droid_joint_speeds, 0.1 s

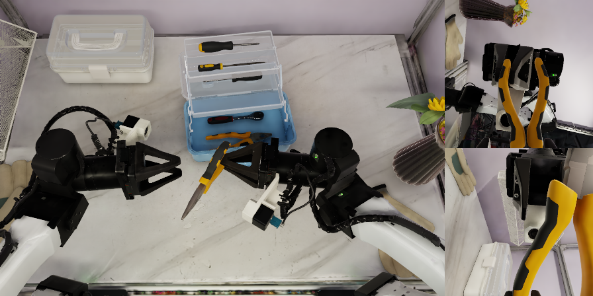R joints 30 75 35 33 -52 -90, 242 -8 249, 13 99 -7, 12 5 99, 12. L joints -14 62 32 19 70 -89, 223 87 269, 10 -99 -5, 17 -4 98, 32. Camera 1 4 855, 41 0 -91, 0 -100 0

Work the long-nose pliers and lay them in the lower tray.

[-0.09, -0.14, 0.31, -1.04, 0.05, -0.16, 1.00, 0.07, 0.45, 0.92, -2.24, 0.02, 1.96, 0.66]
